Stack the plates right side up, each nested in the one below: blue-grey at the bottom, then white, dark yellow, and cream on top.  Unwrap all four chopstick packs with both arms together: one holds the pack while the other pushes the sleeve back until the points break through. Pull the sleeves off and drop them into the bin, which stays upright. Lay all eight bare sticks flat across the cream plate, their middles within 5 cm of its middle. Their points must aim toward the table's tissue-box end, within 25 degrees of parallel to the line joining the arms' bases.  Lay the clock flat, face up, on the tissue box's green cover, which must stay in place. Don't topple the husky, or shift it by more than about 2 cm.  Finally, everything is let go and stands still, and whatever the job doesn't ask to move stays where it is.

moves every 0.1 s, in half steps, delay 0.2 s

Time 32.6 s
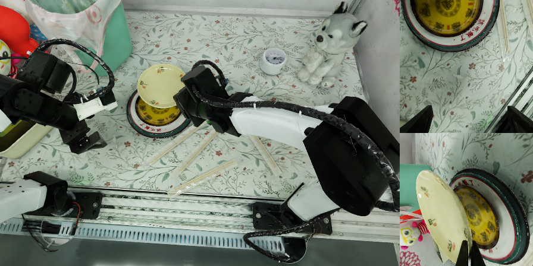C565 R480655343447567551547574452002 L430646319530594516548499412091

R495536486
R501534492498504496498
R506530494496504496498
R506530494496504494498
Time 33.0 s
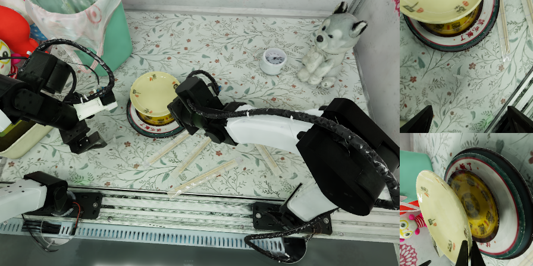C565 R477657341444566551547575455002 L430646319530594516548499412091

R507532491496504494498
R507532491494504494498
R507530491496502494498
R504518494
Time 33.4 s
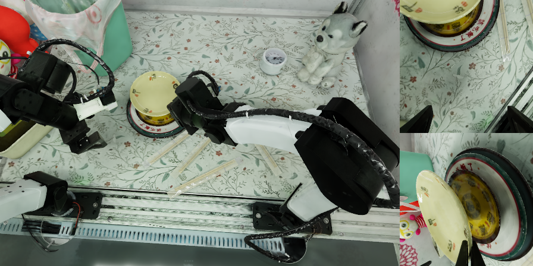C565 R477658341445566551547575454002 L430646319530594516548499412091

R502506498
hold
hold
hold
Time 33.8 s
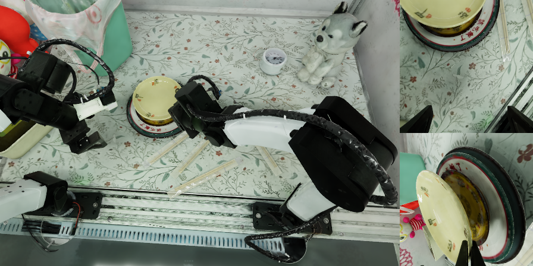C565 R478661340446568550548573453002 L430646319530594516548499412091

R500506498
R498514498
R498528494
R497538492
R500534494
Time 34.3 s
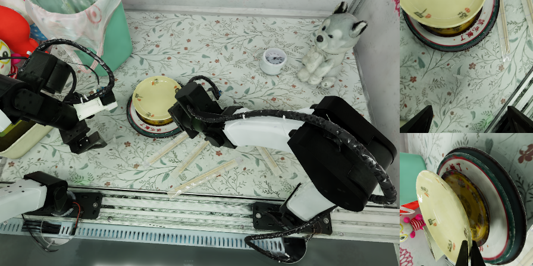C565 R477662340446568551548574453002 L430646319530594516548499412091

R498522500
R496506504
R494500504
hold
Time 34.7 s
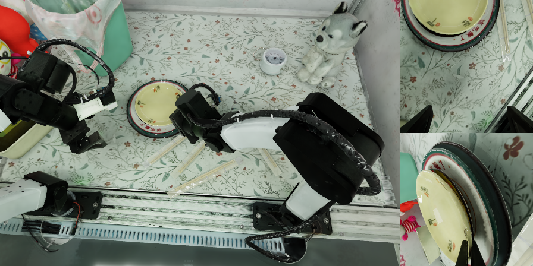C565 R478667339447568550549573452002 L430646319530594516548499412091

R498500500
R498500500498500500514
R498498502498500500505
R496496502498500500510
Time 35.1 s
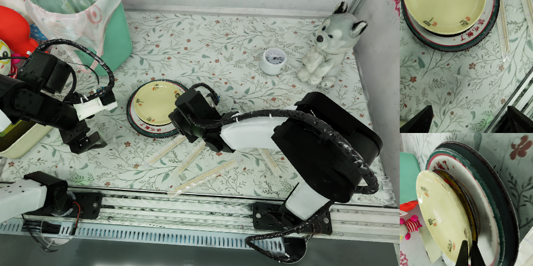C565 R477667339446567551548574453005 L430646319530594516548499412091

R496496502498500498505
R496494502498500498510
R498492502498500498505
R506486494
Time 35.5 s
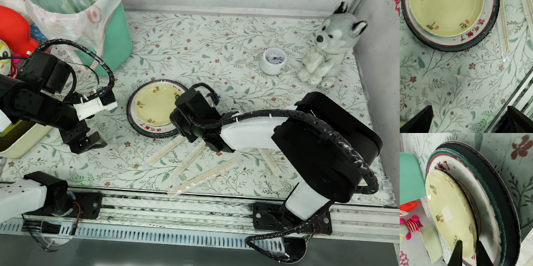C565 R477666340446567551548574453016 L430646319530594516548499412091

R515478487
R526464476
R536454465
R551458462497498490500
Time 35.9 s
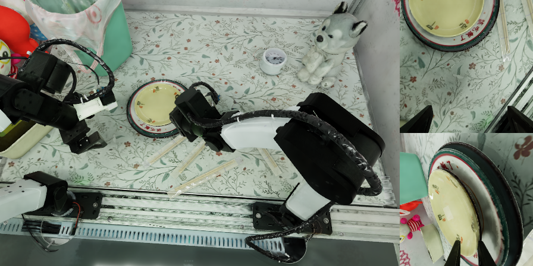C565 R477663339445566552547575454019 L430646319530594516548499412091

R566470463497494482500
R586492496505482458500
R604510527511470437500
R616524556514458423500
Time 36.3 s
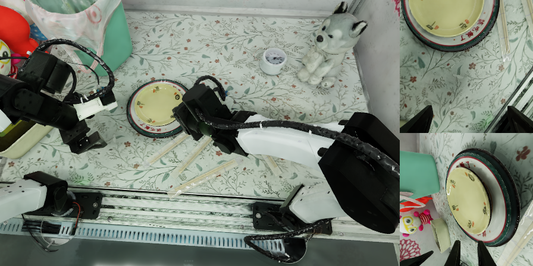C565 R483652336445563554548577458019 L430646319530594516548499412091

R609520566516446417500
R605522571512432413500
R607528568507424409500
R611528568500418412516
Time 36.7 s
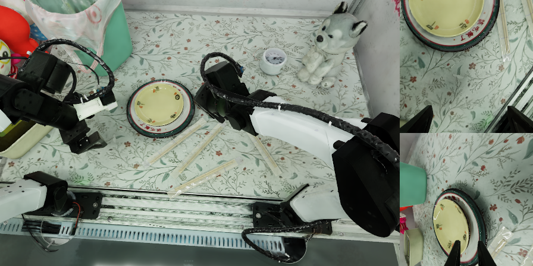C565 R500653351462574556577558475019 L430646319530594516548499412091

R613524566496414416516
R607522560488412423529
R602522555485412429521
R600522553477408435533
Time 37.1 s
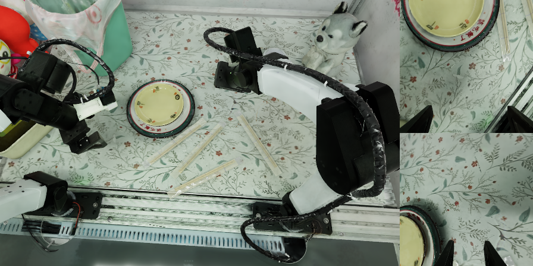C565 R519654369479584550598521505044 L430646319530594516548499412091

R604524553474406440523
R604522551468408446524
R599524543464408452512
R591522534463412461508
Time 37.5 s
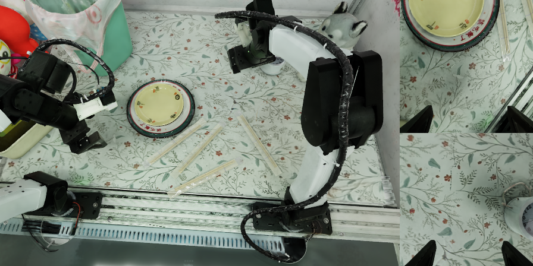C565 R535655386491591541591491541083 L430646319530594516548499412091

R586522524459414467500
R573524507460426475500
R560524492461436483500
R536532467463454491500
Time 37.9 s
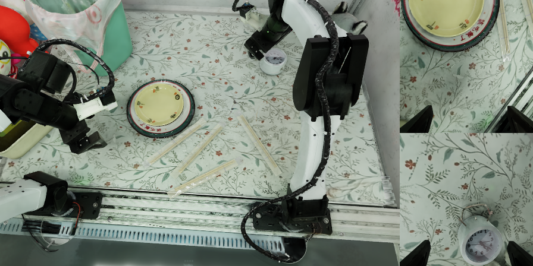C565 R549655402496595532567478571090 L430646319530594516548499412091

R519536457466468496500
R506540449470480500500
R503538456474488502500
R501528462480494503500
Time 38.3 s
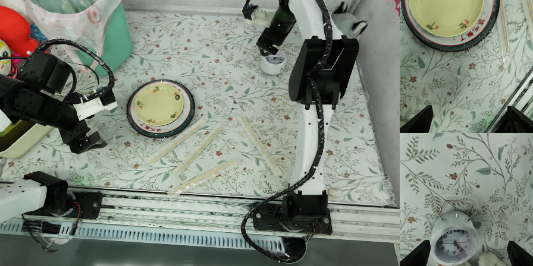C565 R554659403498597524552480583090 L430646319530594516548499412091

R499526464480496503500
R499526464480496503500
R502522466482498505500
R502522468482498505500
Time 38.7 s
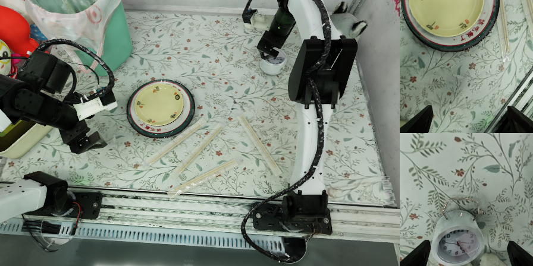C565 R554659403498597523550481584090 L430646319530594516548499412091

R502522466482498505500
R498520470484498505500
R498516474486498505500
R499510482490500505500
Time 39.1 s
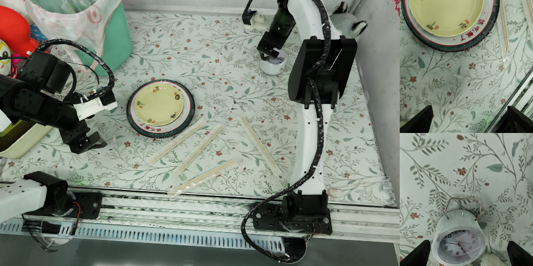C565 R554661401498598520550483585090 L430646319530594516548499412091

R499504488494500502500
R500500496
hold
R498496502
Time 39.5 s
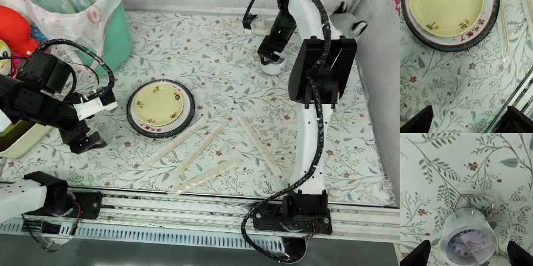C565 R554662399496599515550489586090 L430646319530594516548499412091

R500496504
R500496504
R500496504
R500496504
R500496504
R500496504
R500496504
R502498502
R504500502
R506504502
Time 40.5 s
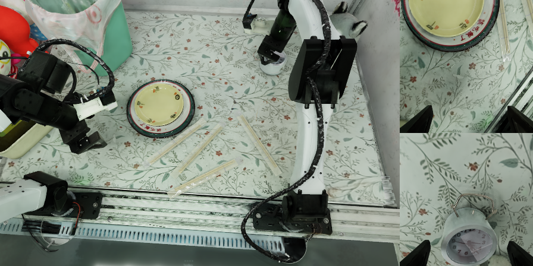C565 R554662399496599516550488586090 L430646319530594516548499412091

R506508502
R504522506
R501534508
R497548508
R495556508
R495548508
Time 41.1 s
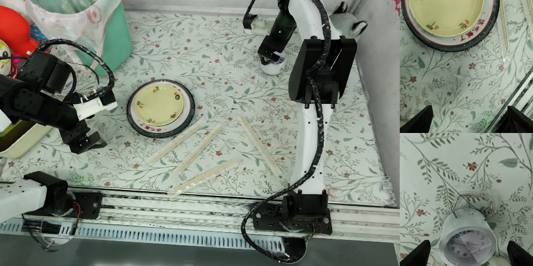C565 R555664399496599516550488586090 L430646319530594516548499412091

R495538508
R497522508
R496514504
R496512502
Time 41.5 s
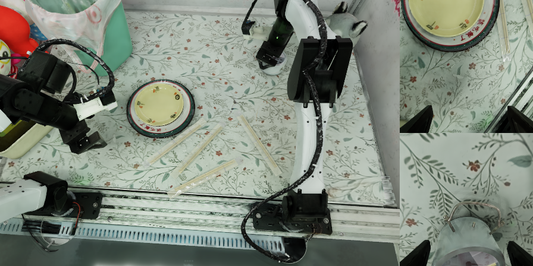C565 R555670400496599515550489586090 L430646319530594516548499412091

R498512500
R498512500
R498512498
R498510498
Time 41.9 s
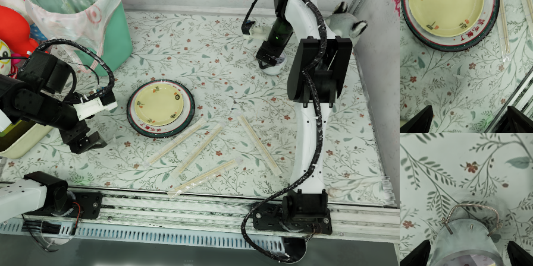C565 R555670401496599516550488586090 L430646319530594516548499412091

R498508498
hold
hold
hold
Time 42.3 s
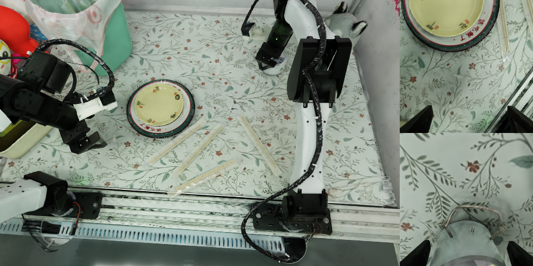C565 R555671401496599516550488586090 L430646319530594516548499412091

hold
R502498496
R506498494
R517494487
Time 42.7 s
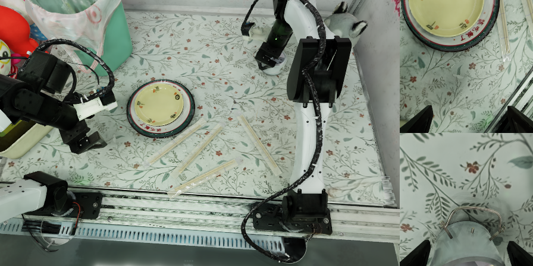C565 R554671401496599515550489586090 L430646319530594516548499412091

R527484484
R529474488
R528454496510500499500
R522452504510498499500
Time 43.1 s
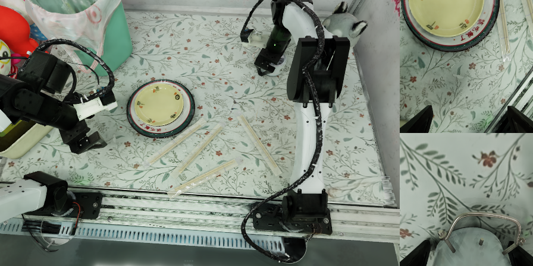C565 R555676397496599511550492586090 L430646319530594516548499412091

R517452509510498499500
R513452509510498499500
R513452509512498499500
R513452509510498499479
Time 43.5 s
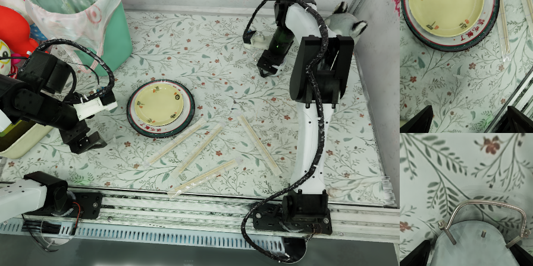C565 R556676397496599511551492586090 L430646319530594516548499412091

R513452509510498499479
R511456509510498499486
R509462507508498499487
R502472506506498502487
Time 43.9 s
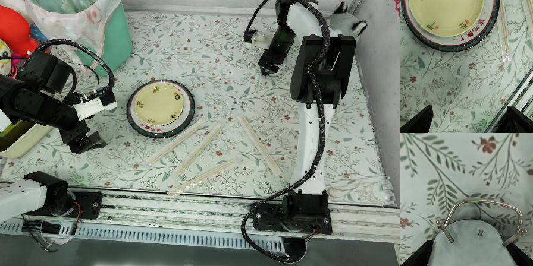C565 R558674397496599513550491586083 L430646319530594516548499412091

R496484504
R490494503
R482490499
R472484498
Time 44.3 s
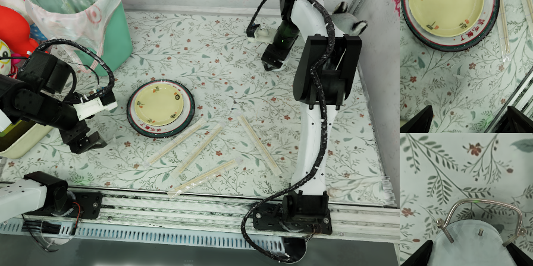C565 R558669398497599516549488586083 L430646319530594516548499412091

R461470491
R449456486
R440446480
R442442478
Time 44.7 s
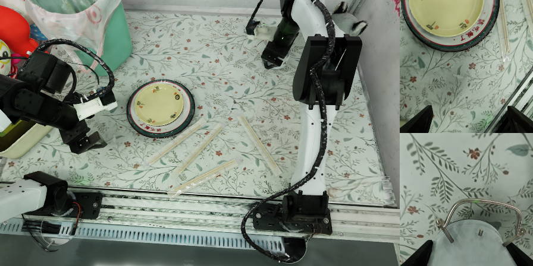C565 R556666397496599516549488586083 L430646319530594516548499412091

R455452483
R469468484498506500490
R481488489496506500490
R487502491496506500490
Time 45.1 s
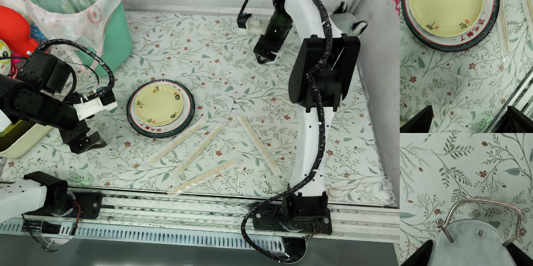C565 R549656395495598517548487587083 L430646319530594516548499412091

R492504495
R490506499
R490506499
R490506499
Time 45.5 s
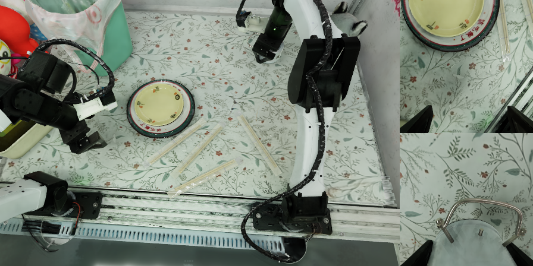C565 R548656394496599516549488586083 L430646319530594516548499412091

R492506499
R494504498
R498506498
R500504498
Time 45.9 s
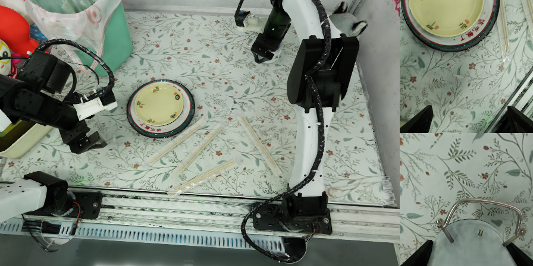C565 R547656394496599516550488586083 L430646319530594516548499412091

R500504498
R500502500
hold
hold
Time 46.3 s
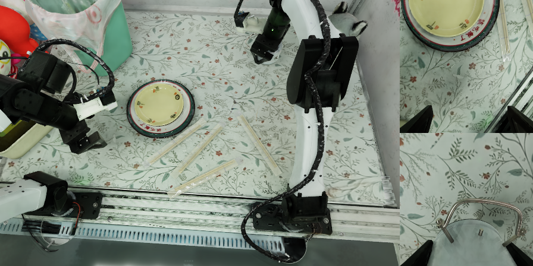C565 R547656394496599516550489586083 L430646319530594516548499412091

R488504495500508500490
R473508490500518500490
R444514480500536500490
R422516478504552500490
R404520473506568500490
R398520473508580499490
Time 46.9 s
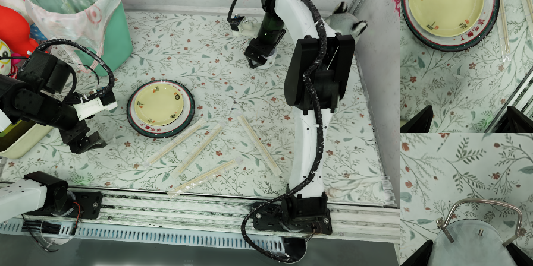C565 R540660389499599513560491579083 L430646319530594516548499412091

R400522477508588499490
R406524479508592499490
R424524481508586499490
R438530480504578500490
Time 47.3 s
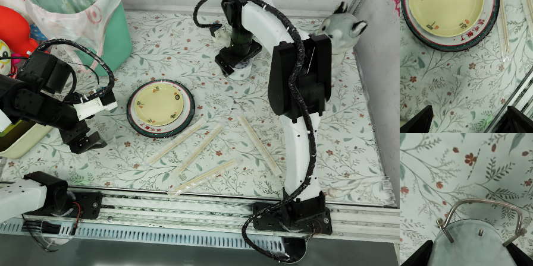C565 R521662382504599513583490555083 L430646319530594516548499412091

R461532487502562498490
R477536494500548496490
R494536500498532494490
R503532508498520494490
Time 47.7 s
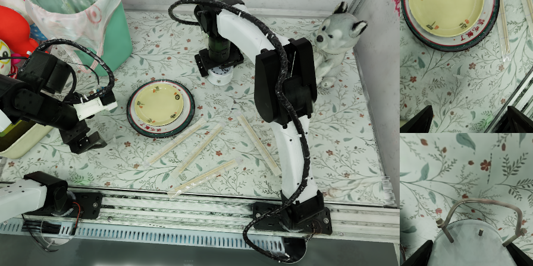C565 R510662378506599515596490527083 L430646319530594516548499412091

R509528509498512494490
R509524509498508494490
R509524507498504494490
R509524507496502494490
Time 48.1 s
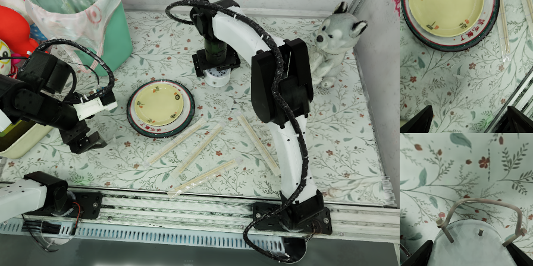C565 R510664378507599515598490520083 L430646319530594516548499412091

R508522505496502494490
R506516504
R506506500
R504498500
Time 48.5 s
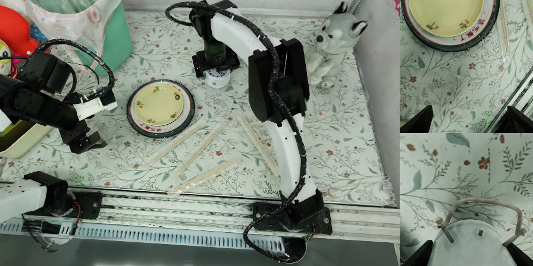C565 R510667379509599513597488519083 L430646319530594516548499412091

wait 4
R498504500
R498512500
R498528500
R498546500
R498554498
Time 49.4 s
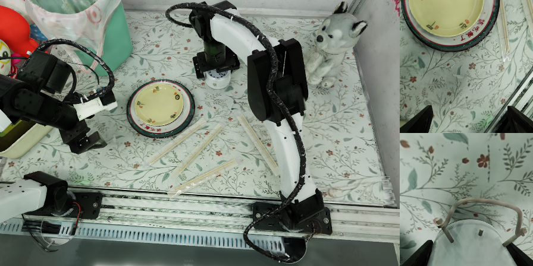C565 R511667379510599513597488519083 L430646319530594516548499412091

R498556500
R498544502
R498536502
R498526500
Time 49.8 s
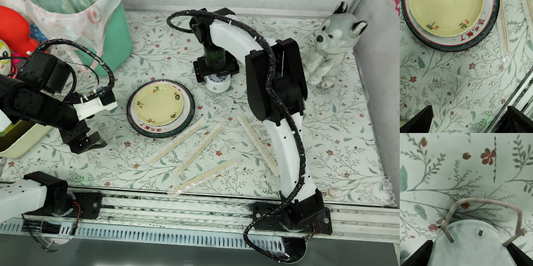C565 R511673378510599512597488519083 L430646319530594516548499412091

R500522500
R500522496
R502522494
R502520494
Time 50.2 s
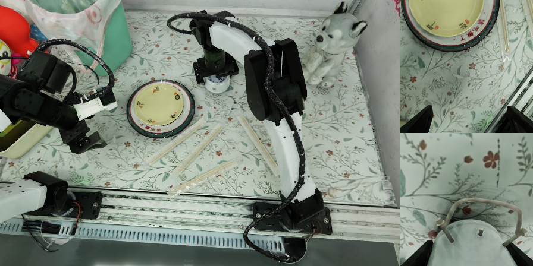C565 R510674379510599514598488519083 L430646319530594516548499412091

R502520494
R502516496498500500514
R500510498500500500508
R500506498500500500507
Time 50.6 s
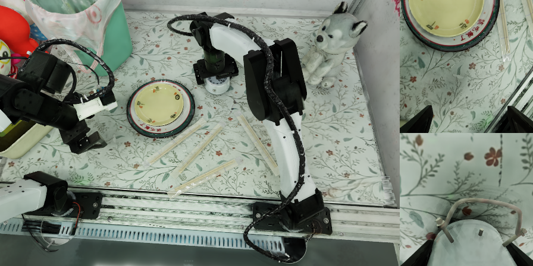C565 R511675379510599513597488519084 L430646319530594516548499412091

R500504498
R500504498
R498504498
R498492498
R498482498
R498454498
R498428500
R498404502
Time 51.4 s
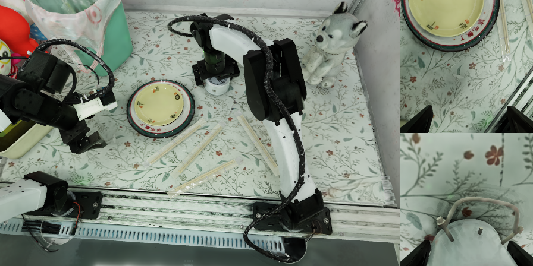C565 R511675379510599513597487518090 L430646319530594516548499412091

R500396496
R506402469498510502500
R512412443496520502500
R519428398496542504500
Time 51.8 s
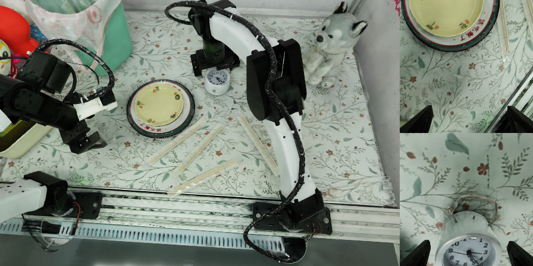C565 R510664381509598515598488517090 L430646319530594516548499412091

R517436368501560508500
R512448355507572510500 L515502509500496502500
R504458365513580511500 L529504518502492502500
R502472388515578513483 L557508540504482506500
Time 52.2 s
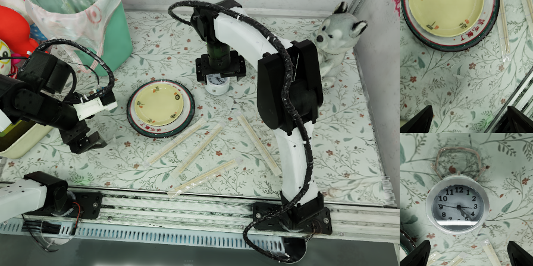C565 R514658361513599507599487495090 L430646319529594515549499413091

R503482402515576511483 L581508560510472505500
R505490407515572511471 L600506583516462505500
R503494404515572509479 L614502600522454502500
R505498399515572509471 L616498606526450498500
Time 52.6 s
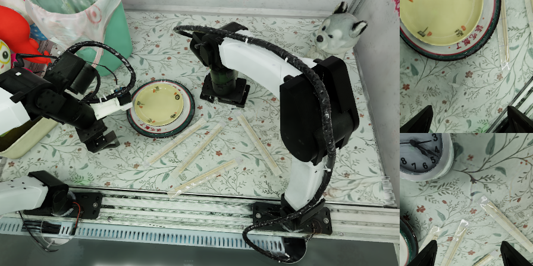C565 R516658342514599506591490460065 L441651323523596514552500415091

R505500399515572509481 L614496604528448494500
R509508397515572507483 L614496602529448492500
R509514397515574507492 L618498602529448490500
R507514407514568505500 L624500603531450486500
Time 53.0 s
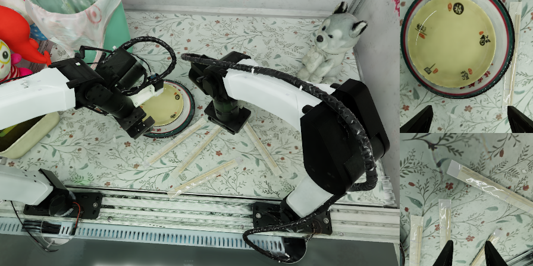C565 R518661324515599506574493433032 L459654335517596524568507427091

R506514421512562505500 L624502601531450484500
R504512450510548505500 L619500598531452482500
R504514468508536505500 L615498594531454480500
R501522486506522504500 L613498590530454476500
